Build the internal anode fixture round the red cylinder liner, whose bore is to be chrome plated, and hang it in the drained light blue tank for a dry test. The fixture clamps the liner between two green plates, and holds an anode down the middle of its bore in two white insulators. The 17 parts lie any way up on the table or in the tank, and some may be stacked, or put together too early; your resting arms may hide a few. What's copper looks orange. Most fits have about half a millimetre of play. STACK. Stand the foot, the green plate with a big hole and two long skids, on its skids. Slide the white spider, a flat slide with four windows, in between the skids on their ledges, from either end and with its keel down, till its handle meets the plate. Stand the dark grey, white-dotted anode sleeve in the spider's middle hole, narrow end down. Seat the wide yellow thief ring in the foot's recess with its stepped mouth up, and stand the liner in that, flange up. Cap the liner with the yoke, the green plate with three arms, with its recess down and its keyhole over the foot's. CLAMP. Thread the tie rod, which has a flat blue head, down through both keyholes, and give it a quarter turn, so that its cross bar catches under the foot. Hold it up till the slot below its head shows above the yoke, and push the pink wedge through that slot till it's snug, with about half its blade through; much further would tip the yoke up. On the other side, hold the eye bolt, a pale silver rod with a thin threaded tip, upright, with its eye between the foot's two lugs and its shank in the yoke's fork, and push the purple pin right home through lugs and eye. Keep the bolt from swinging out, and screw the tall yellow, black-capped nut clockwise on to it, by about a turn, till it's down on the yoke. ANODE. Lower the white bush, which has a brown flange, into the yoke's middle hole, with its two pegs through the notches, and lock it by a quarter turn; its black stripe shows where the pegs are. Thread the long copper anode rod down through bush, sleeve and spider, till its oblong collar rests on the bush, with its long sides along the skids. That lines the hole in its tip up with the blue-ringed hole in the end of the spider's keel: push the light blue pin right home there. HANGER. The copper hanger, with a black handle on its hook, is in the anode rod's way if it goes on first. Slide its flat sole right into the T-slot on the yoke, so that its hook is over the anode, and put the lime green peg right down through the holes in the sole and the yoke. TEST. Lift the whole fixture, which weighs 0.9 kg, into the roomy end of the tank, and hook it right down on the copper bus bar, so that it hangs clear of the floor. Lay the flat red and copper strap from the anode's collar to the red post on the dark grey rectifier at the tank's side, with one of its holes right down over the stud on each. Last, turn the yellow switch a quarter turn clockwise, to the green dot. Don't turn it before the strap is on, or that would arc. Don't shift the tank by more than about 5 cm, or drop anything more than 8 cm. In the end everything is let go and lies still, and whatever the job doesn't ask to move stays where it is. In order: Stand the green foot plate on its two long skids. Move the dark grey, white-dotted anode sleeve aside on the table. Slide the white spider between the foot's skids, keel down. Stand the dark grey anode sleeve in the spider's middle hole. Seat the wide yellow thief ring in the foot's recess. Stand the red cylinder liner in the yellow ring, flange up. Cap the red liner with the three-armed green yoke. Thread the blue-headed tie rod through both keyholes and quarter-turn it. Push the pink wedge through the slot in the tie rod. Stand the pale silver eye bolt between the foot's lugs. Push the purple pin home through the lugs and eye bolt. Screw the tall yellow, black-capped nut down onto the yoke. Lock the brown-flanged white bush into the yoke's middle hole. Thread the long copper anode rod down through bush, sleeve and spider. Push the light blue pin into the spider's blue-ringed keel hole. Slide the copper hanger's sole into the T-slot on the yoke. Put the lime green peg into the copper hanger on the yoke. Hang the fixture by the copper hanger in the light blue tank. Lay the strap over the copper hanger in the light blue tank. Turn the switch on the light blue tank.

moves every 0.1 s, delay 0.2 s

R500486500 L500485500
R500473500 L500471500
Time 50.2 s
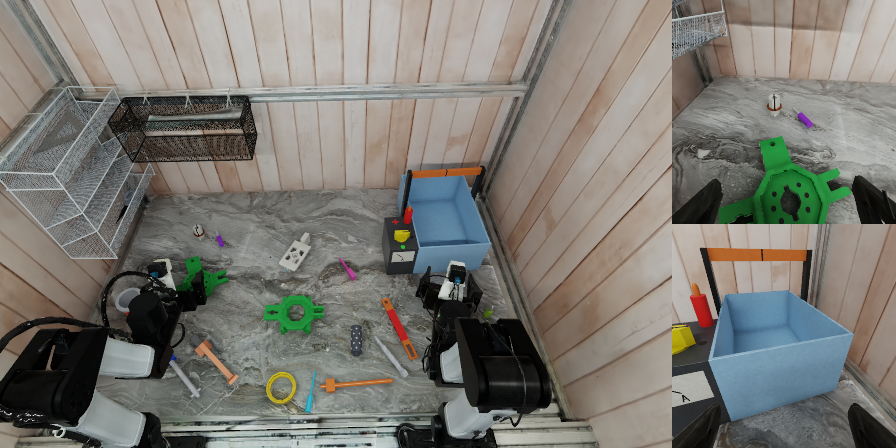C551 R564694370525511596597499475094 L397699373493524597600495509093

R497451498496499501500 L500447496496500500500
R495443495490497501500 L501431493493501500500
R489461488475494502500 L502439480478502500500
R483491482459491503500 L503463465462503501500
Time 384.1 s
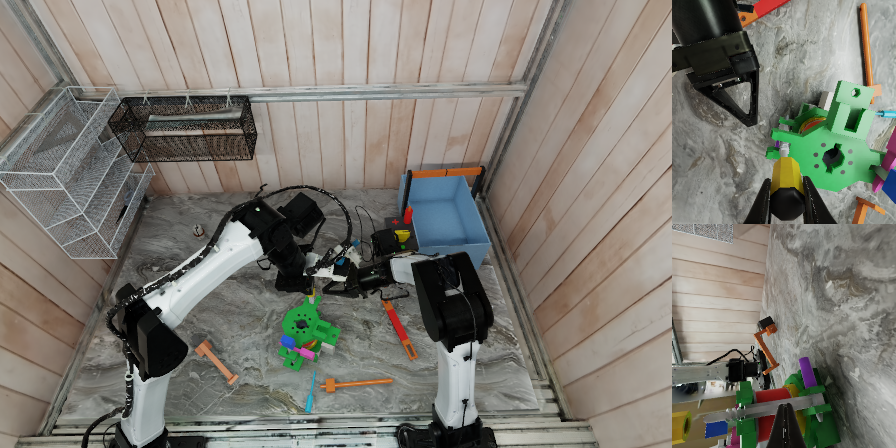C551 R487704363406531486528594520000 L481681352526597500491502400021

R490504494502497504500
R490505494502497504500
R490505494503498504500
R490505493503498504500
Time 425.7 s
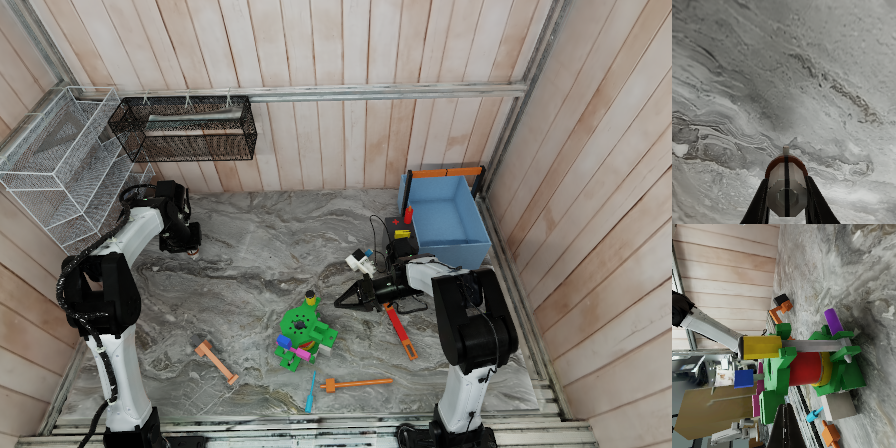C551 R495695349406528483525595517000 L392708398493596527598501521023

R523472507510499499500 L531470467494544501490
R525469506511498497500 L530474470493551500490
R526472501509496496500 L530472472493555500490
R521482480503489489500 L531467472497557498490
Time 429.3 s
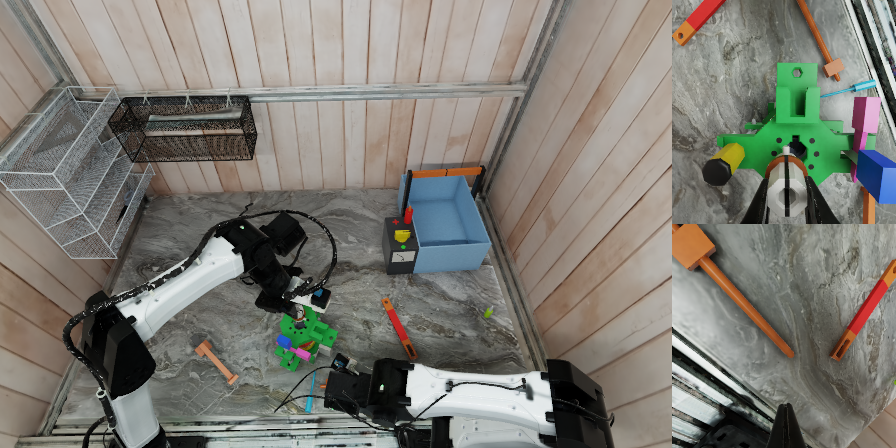C551 R521704307509591541553461575000 L474687340531594488463500407023

R458458516529508538500 L501497493499502498490
R459455512525509541500 L502499496
R459453509522510544500 L501501498
R462457508518511544500
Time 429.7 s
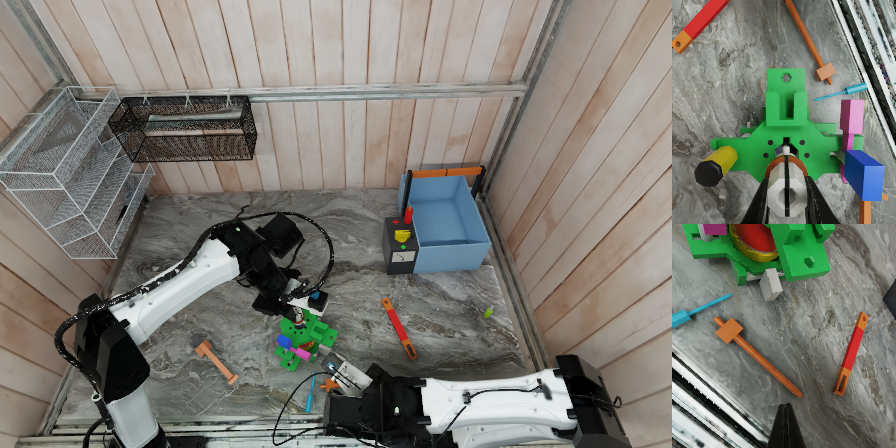C551 R509697308483579559564464567000 L474685338533594487462500408023

R464462507515511543500
R470470509512511537500
R474476509510510532500
R479481511508509527500
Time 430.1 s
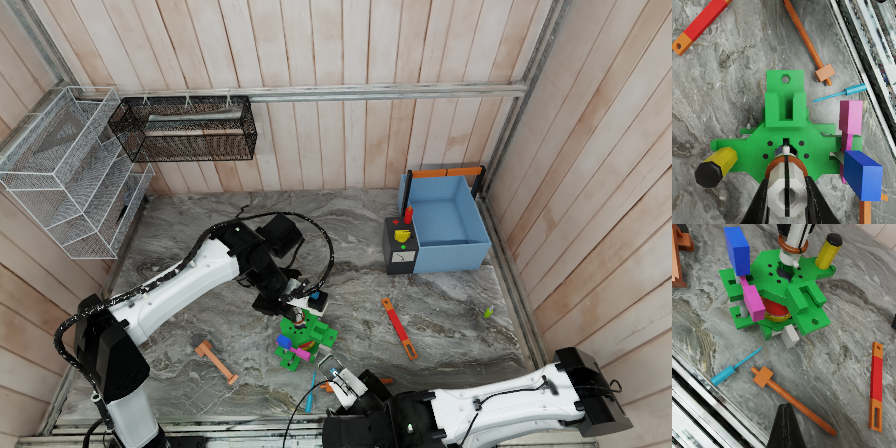C551 R498692306461563567576481562000 L474685338533593487462500408023

R482486512507508522500
R485491514507507518500
R487494515507507514500
R490497517507507512500
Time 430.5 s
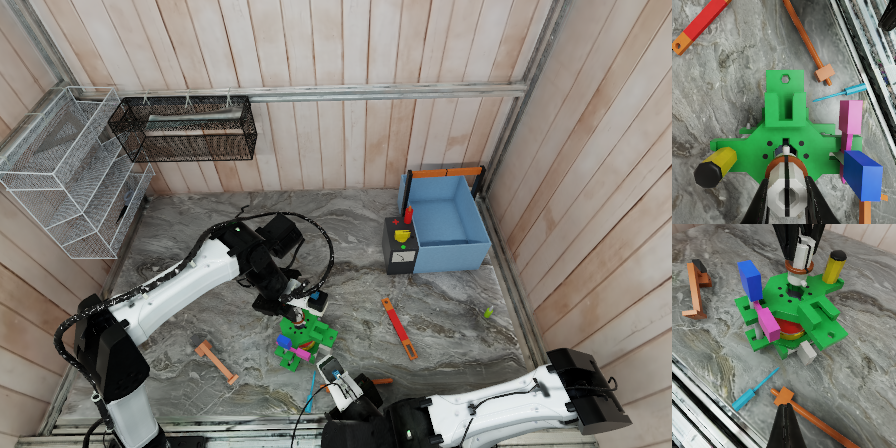C551 R493693306452554569580494560000 L474685338533593487462500408023

R491498517507506511500
R492498517506505511500
R493498516506504510500
R493497515505503510500
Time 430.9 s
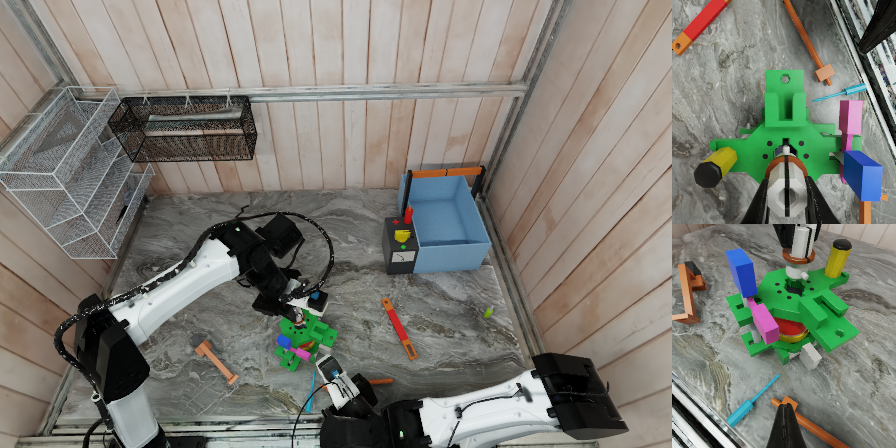C551 R492699309452551571581495558000 L474685338533593487462500408023

R493497515506503510500
R493492512505503510500
R493486509505503509500
R492480507505503510500
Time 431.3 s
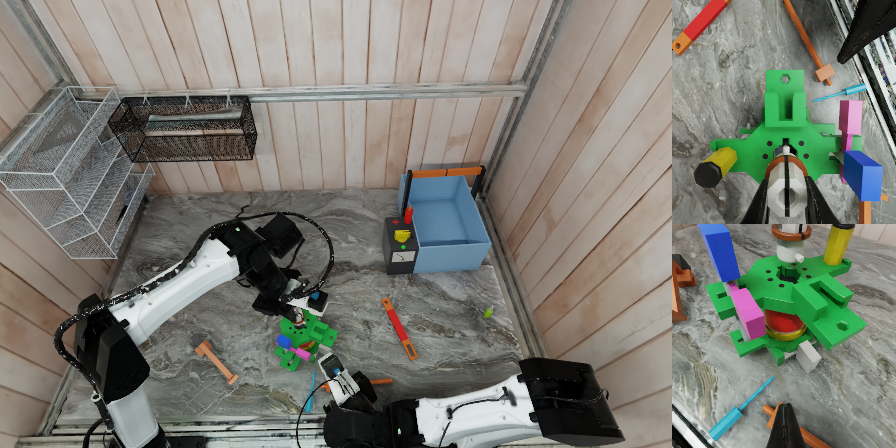C551 R492705312452550572582495558000 L474685338533593487462500408023

R494481507505504509500
R496483508505505508500
R498484508504505507500
R500486507504505505500
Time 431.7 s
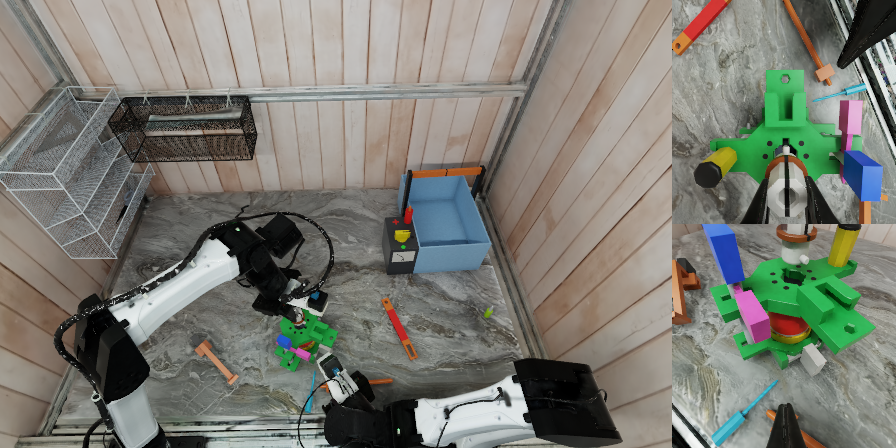C551 R490704312449549571581498559000 L474685338533593487462500408023

R501489506504504503500
R501491505503503503500
R500493503502502502500
R500496501
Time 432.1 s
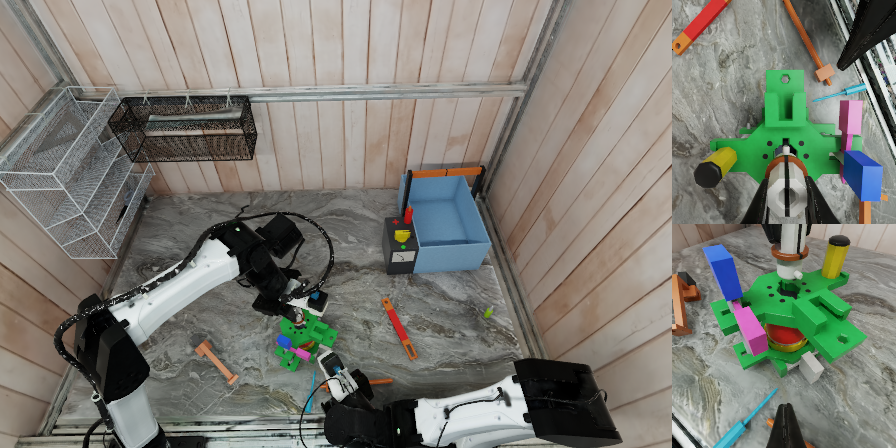C551 R490702314450545574582499557000 L474685338533593487462500408023

R500498500
R499499500
hold
hold
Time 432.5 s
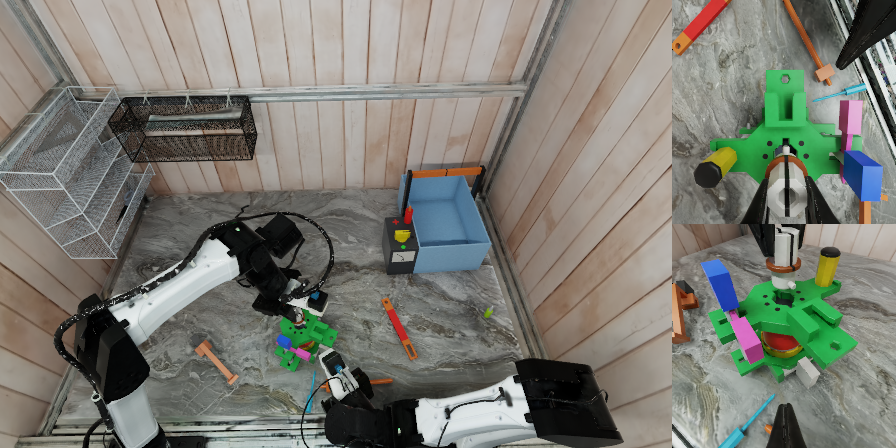C551 R490701315450543576584499555000 L474685338533593487462500408023

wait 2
L500503501499500499490
L500505501
L501507501
R500502499 L503506501499501498490
R500502499 L504505502
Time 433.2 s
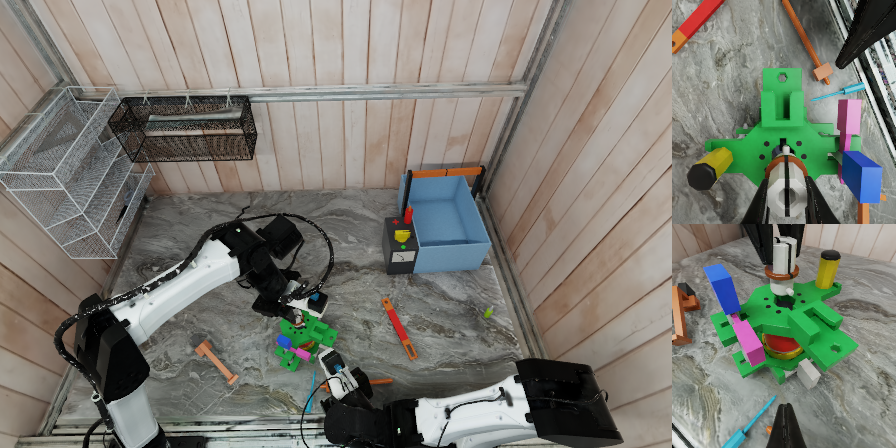C551 R490700315450543576584500555000 L473687337532594486462499408023

L504504502
L504504502
L504503502
L504502502
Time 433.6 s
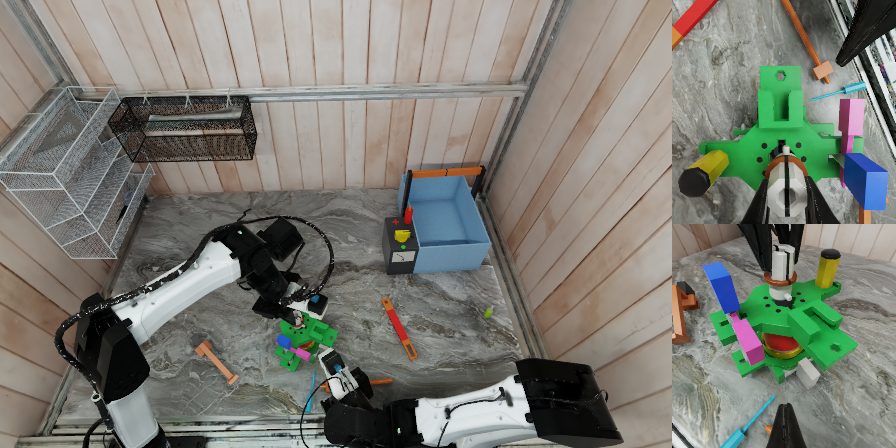C551 R490701315450543576584499555000 L473688337532594485461499408023

L504502502
L504503501
L504503501
L503502501
